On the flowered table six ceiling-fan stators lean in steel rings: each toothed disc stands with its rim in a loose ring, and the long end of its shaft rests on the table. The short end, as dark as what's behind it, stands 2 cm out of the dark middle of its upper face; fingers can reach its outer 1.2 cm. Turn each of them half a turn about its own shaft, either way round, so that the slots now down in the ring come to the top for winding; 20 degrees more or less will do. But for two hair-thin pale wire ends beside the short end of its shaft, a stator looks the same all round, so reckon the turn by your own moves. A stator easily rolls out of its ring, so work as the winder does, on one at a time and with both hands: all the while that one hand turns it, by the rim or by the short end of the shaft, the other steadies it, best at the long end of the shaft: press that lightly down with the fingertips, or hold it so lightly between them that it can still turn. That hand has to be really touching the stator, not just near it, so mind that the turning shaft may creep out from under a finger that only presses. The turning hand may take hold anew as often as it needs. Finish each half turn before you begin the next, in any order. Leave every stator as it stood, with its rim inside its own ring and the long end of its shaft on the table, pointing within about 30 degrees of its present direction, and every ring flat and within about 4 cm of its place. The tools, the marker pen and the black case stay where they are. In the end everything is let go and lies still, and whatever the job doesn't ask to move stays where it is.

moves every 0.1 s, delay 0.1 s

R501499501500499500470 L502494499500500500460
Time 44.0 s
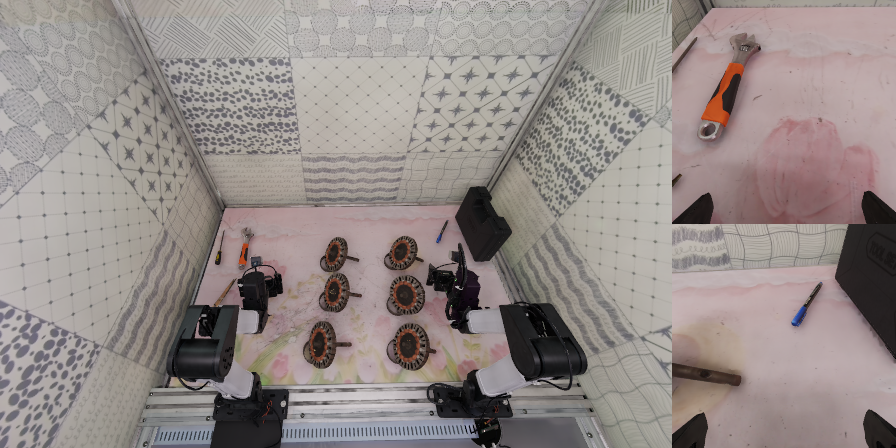C551 R592711370509540591600500491094 L432718367482551584598506518094

R501497501499498500470 L504488499500500500460
R500497506497494501483 L516472501499500497473
R500497510495490501500 L528456504500501494494
R498496514495486501500 L545447510498502486500
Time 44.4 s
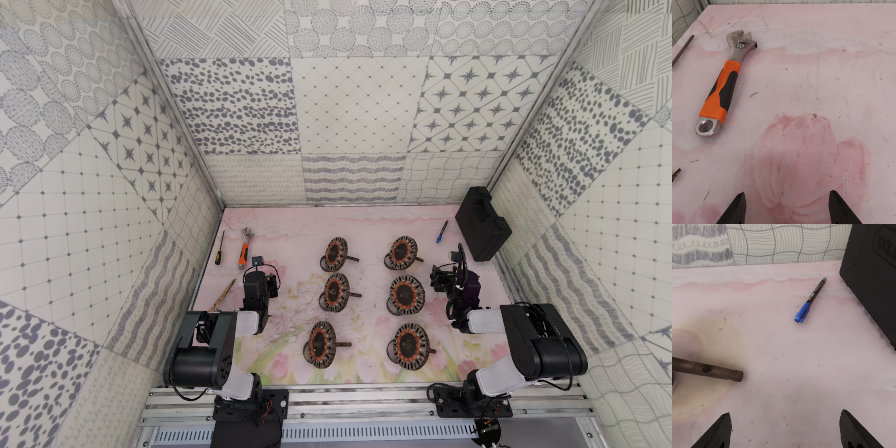C551 R592712370506542590600501493064 L435714366484552584599505516051

R494496515495483502500 L553450509493502480500
R489500511493480502500 L561463506485502473500
R487505509492479502500 L565474502480502469500
R486509506491479502500 L570481500476502465500
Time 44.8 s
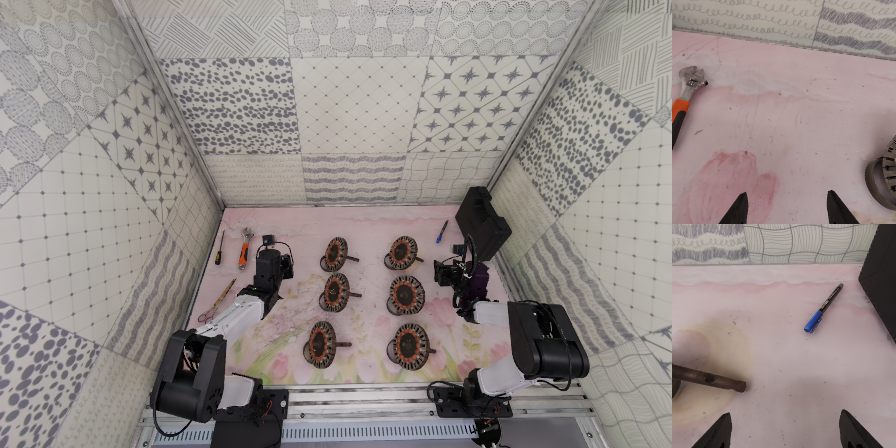C551 R593710375494545589600502506064 L453695373500554584598486510050

R485512505490479502500 L574488500473503463500
R485511503491479503500 L577494499469503462500
R486510503492479503500 L579494499467503462500
R486509502492479503500 L581493499465503462500
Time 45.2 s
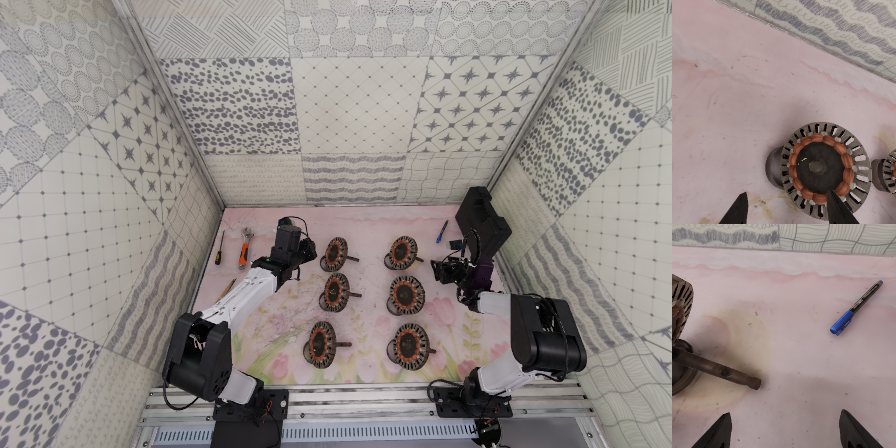C551 R590711377477551583597505523064 L477688377525566571588454511050

R486509501492479503500 L583492499463503462500
R486508501492478504500 L584495499461503464500
R486509500492478504500 L585498498460503467500
R486510499492478505500 L585502497459503470500
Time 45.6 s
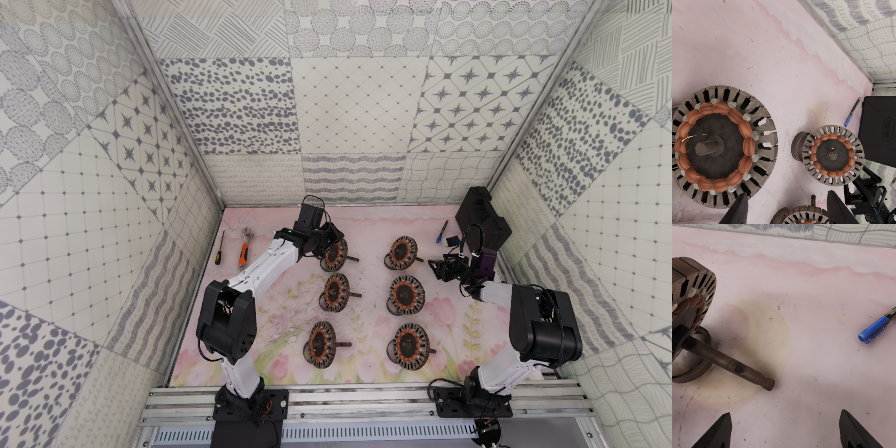C551 R588713379462555574591509540064 L503685382553570548567431527050

R485510497492479505500 L584505496459504473500
R484510496493479505500 L582513496461504477500
R484509496493479506500 L579520496462504480500
R484509497493479506500 L566535493467504485500
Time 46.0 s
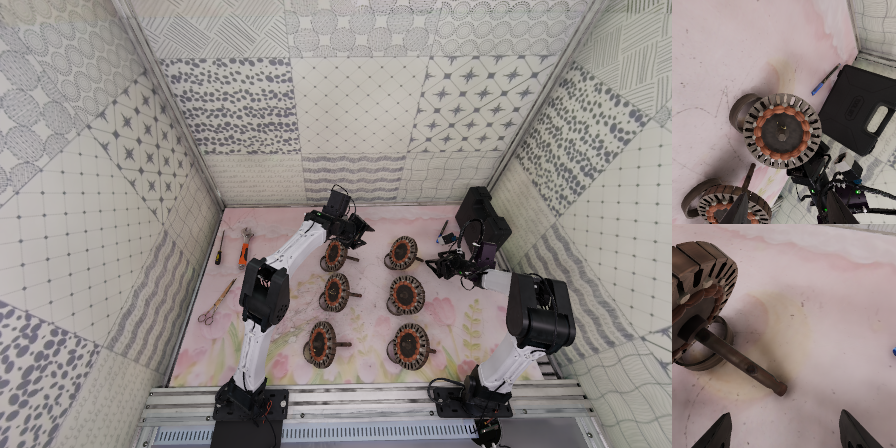C551 R585715381448557563582514555064 L529688387573565522549428549050

R485509497493480506500 L555545492471504488500
R485509496494483506500 L534544490479503493500
R485509495494487506500 L521535493487501496500
R488507493495491505500 L511515495494501497500
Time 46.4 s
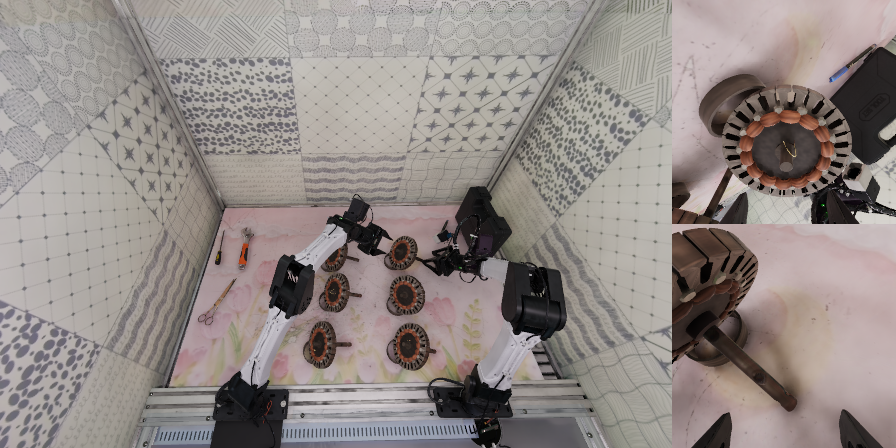C551 R582718383437558552572518567064 L545704386579561504544438565050

R491503493496494504500 L508500498498501496500
R494500494497496504500 L506499497499501497500
R495499496498497504500 L505501496
R495499497498497503500 L504503496
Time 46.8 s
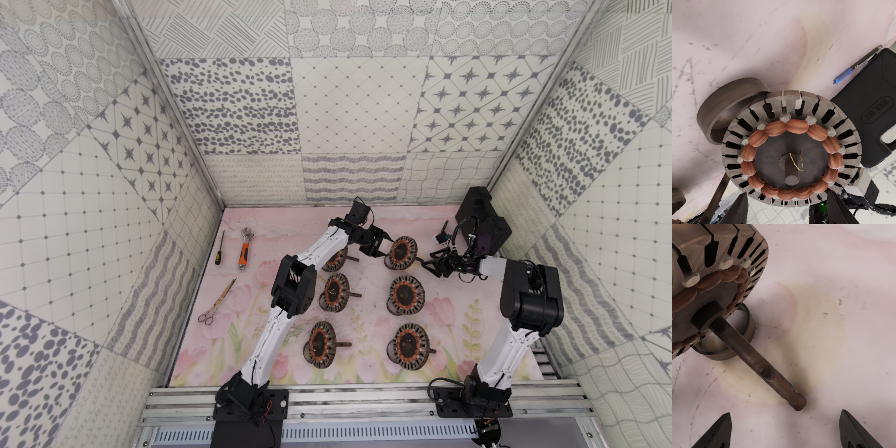C551 R581719382435559548569520569064 L547705387581559503543438566050

R495499497498497503500 L503501495
R496500498498498503500 L503501496
R497501498 L503501496
R498501498 L502501497
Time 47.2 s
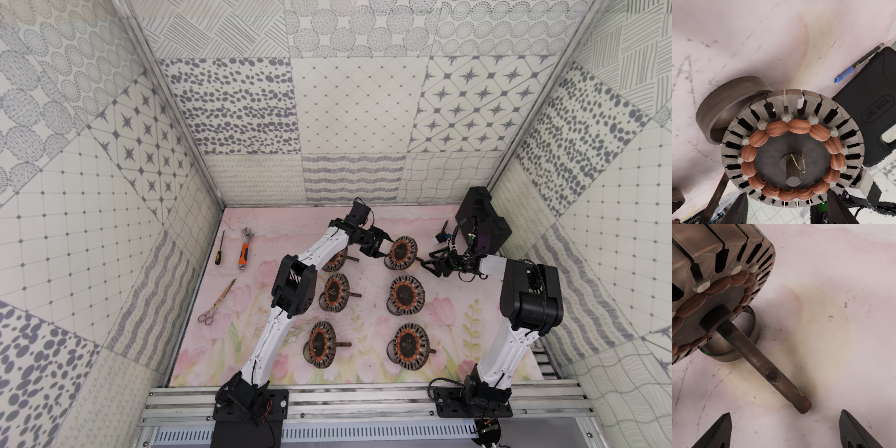C551 R581719382433558546567522571064 L547705386581558502542439567050

hold
hold
hold
hold
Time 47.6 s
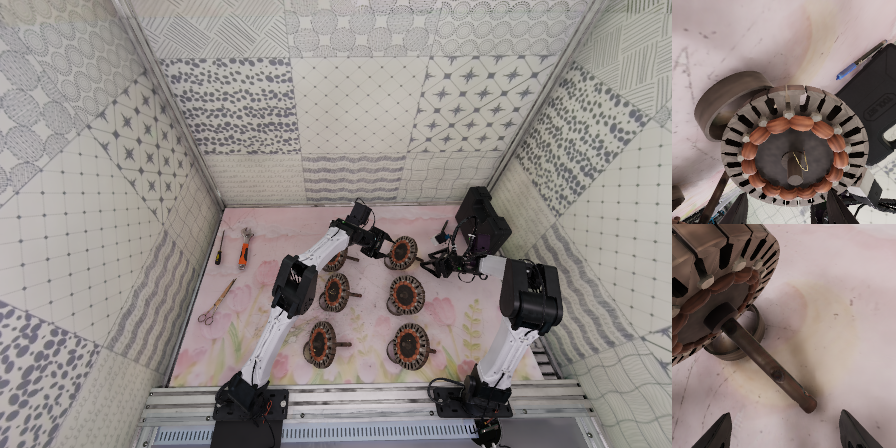C551 R580719381432557545567524571064 L548706385581558502542439567050

hold
R495504505501500499495 L505503501
R490508509501501499495 L511505501
R487511513502501499495 L517506501501501499500
R485512515502501499495 L521506502
R490510513502502498495 L518503502
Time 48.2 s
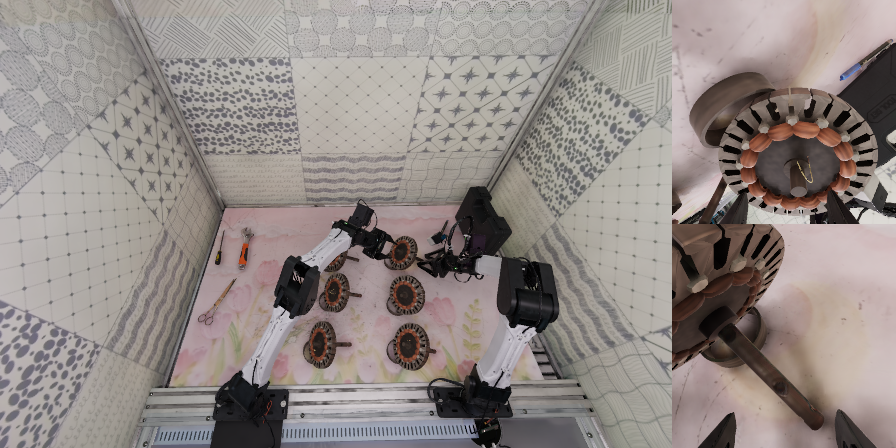C551 R577721382431557544565524572057 L551708385581558500543439567050

R495507512502503498495 L514500503
R499503510502503498495 L508498504
R500502508501503498495 L504497505502499500500
R501501506501503498495 L502498505
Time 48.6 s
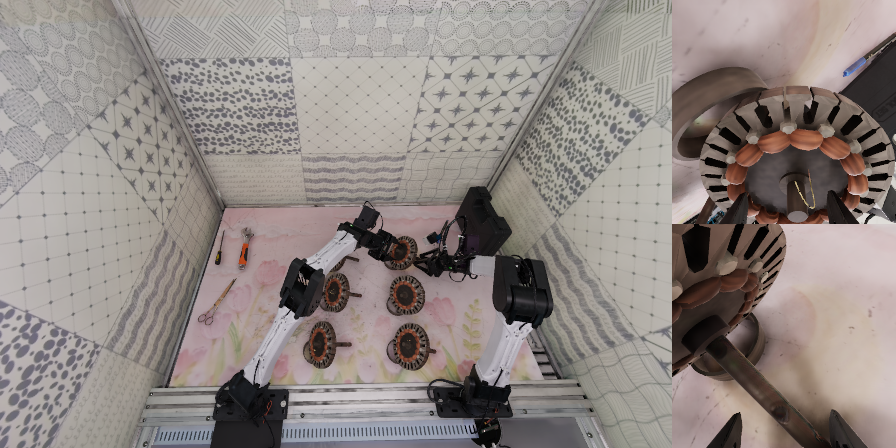C551 R574723384430556545565523572050 L555709384582557500543439566050

R501501505501502498495 L501499504
R501501504501502498495 L501500504
R501501504501502498495 L501500504
R501502503500502498495 L500500503
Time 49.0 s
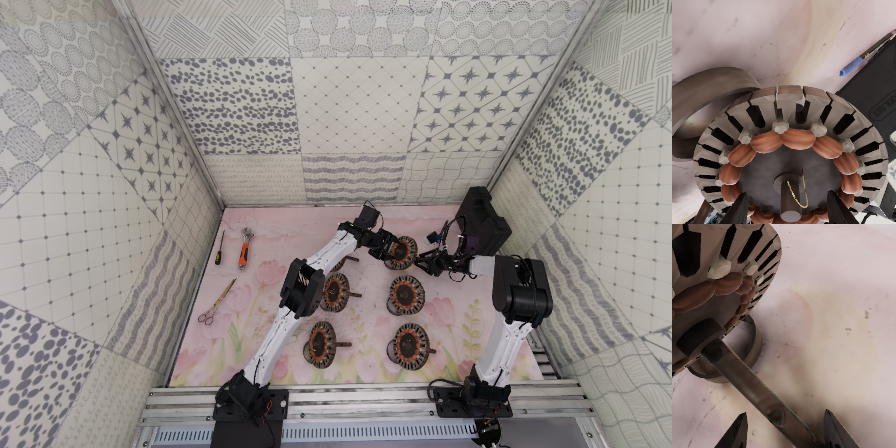C551 R574723385431556546566523571044 L555708385582557500543438566050

R501501502500501498495
R501501501500501499495
hold
hold
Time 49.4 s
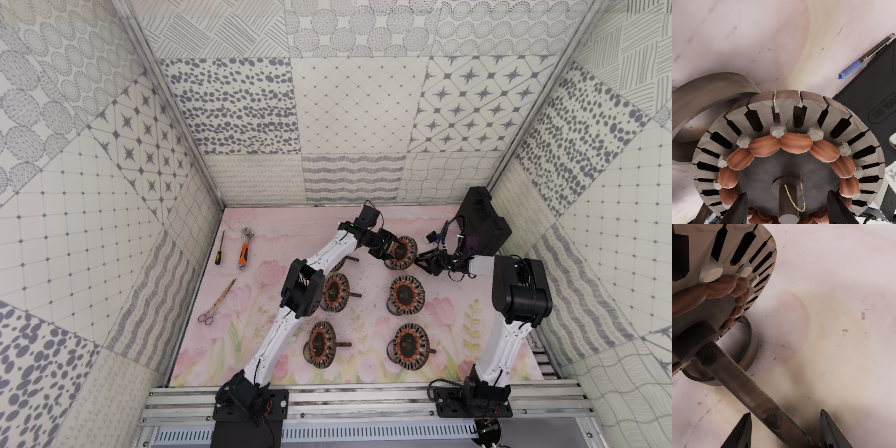C551 R574724386432557547567522571039 L555708385582558501543438566050

hold
R501501500500500499508 L501500500501500500460
L501500500501500500460
L501500500500500499469
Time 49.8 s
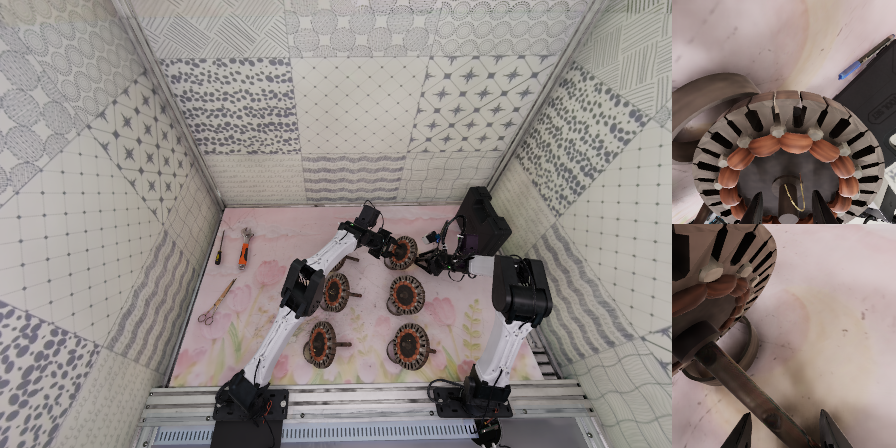C551 R574724386432557547567522571039 L555708386582558501543438566024

L500500500500500499484
L501499500509506500484
L502498500518513500484
L502498500533522500490
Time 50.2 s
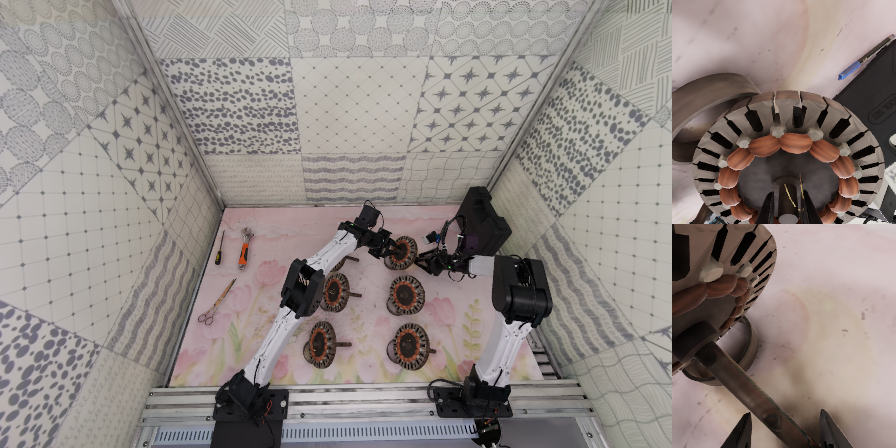C551 R574724386432557547567522571039 L555708386582558501543437565017

L502498500545531500490
L502498499552536500490
L502498499556539500490
L502498499549534500490
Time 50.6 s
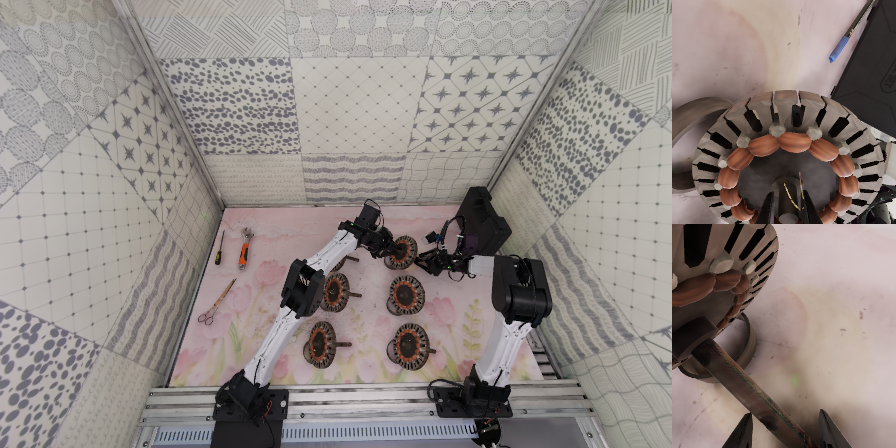C551 R575724386433558547567520571038 L555708386581558502555421528017

L502498498542529500490
R499498499 L502498498529521500490
R499498499 L502499498519514500490
R499498499 L502498498512509499490
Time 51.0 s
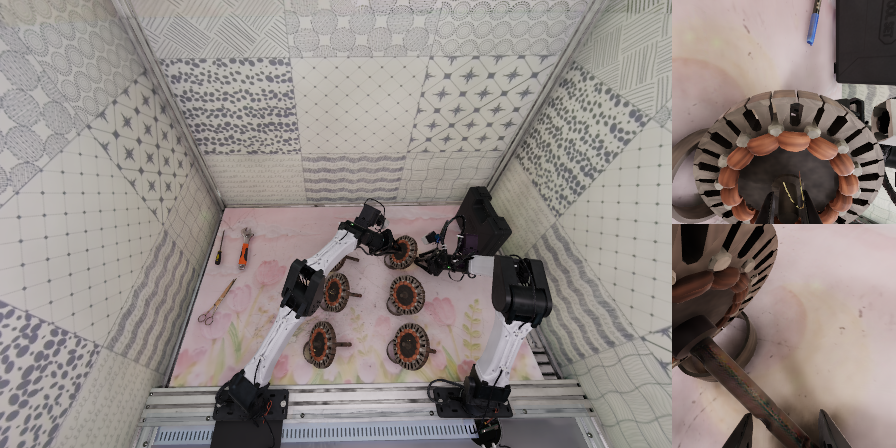C551 R575724386434558547568520571038 L555708386581558502558420487017

R499498499 L502498498509507499490
R498498500 L502498498507506499490
R498498500 L502498498507506499490
R498498500 L502499498505505499490
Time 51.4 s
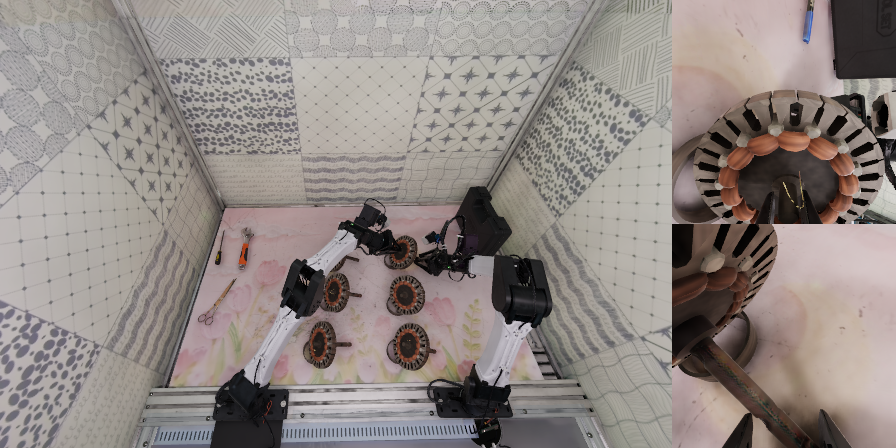C551 R575724386433558547568520571038 L555708386581558502558420481017

R499499500 L502499498504504499490
L502499498502503499490
L502499498
L502499498
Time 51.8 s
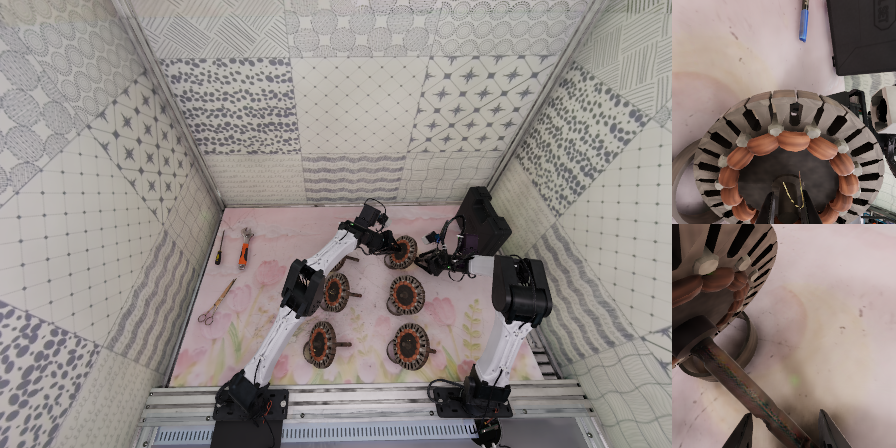C551 R575724386433558547568521571038 L555708386581558502557421476017

L502499498
L501499498
L501499498
L501499498
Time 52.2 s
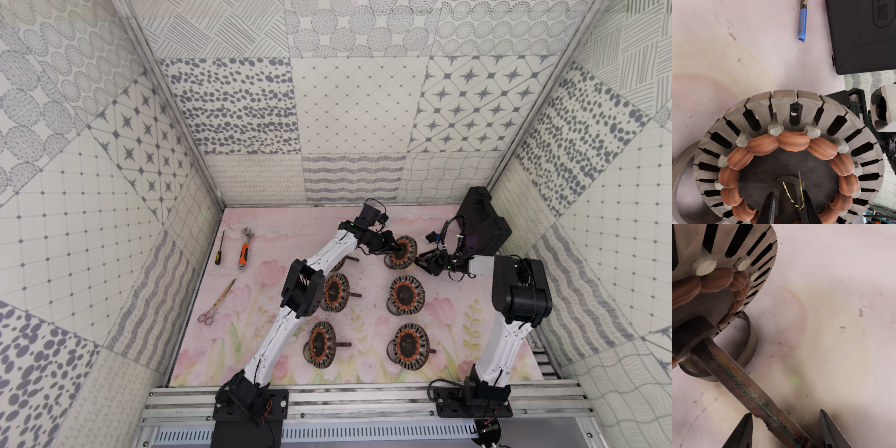C551 R575724386433558547568521570038 L555708386581558502557422475017

L501499498
L501499498
L501499498
L501499498
L501499498
L501499498
L501499498
L501499498
L501499498
L501499498
L501499499510507500490
L502498499520514500490
L501498500538526500490
L502499500552536500490
L502499500562542501490
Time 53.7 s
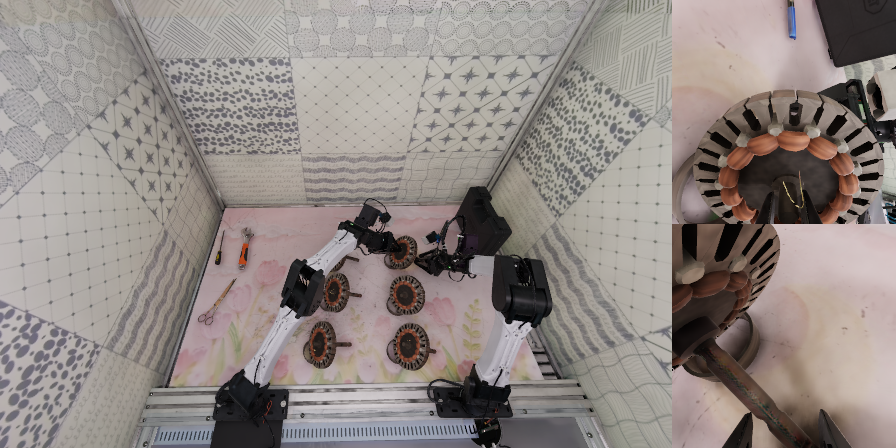C551 R575724385432557546567522571038 L555708386582558502552427456017

L502498500567545501490
L501499500569546502490
R502501502 L501499500571546502490
R502501502 L501499500571546502490
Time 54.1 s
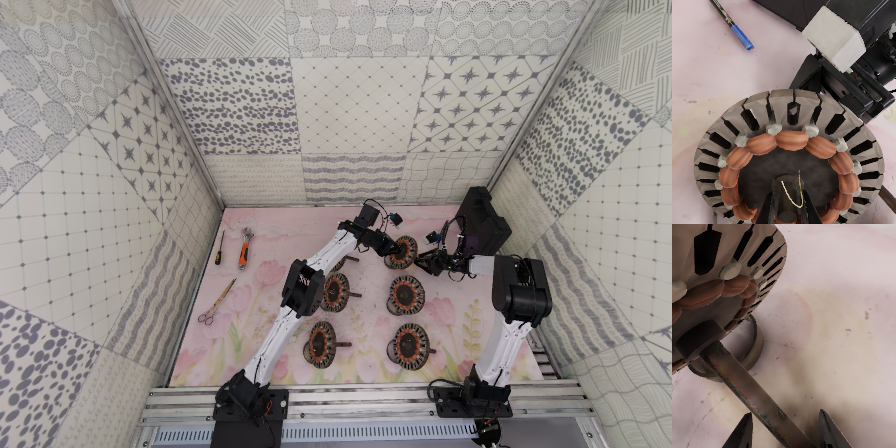C551 R574724385431556546566523571038 L555708386583556501524466409017

R502501502 L500499500571546502490
R502501502 L500499500572546502490
R502501501 L500499500572545502490
R502501501 L500499500562539502490
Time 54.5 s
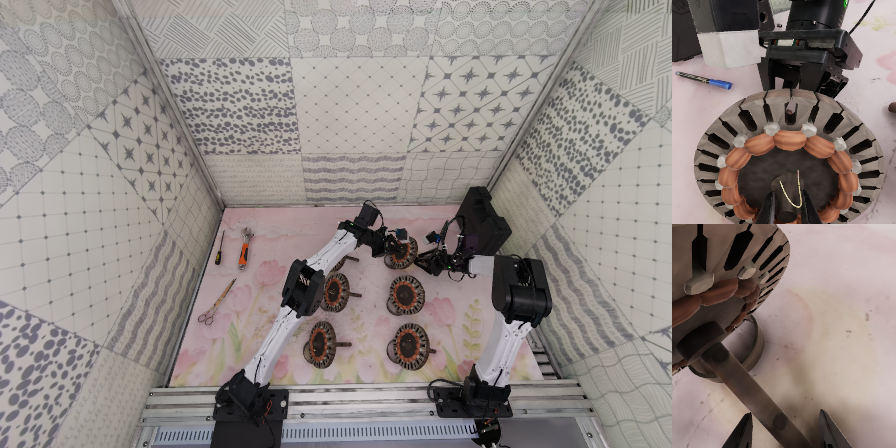C551 R574724385431556546566522572038 L555708386583556500482527405017

R503501501 L500499500552532503490
R502501500 L500499499536521503490
R502501500 L500499499523513503490
R502501500 L499499499514507503490
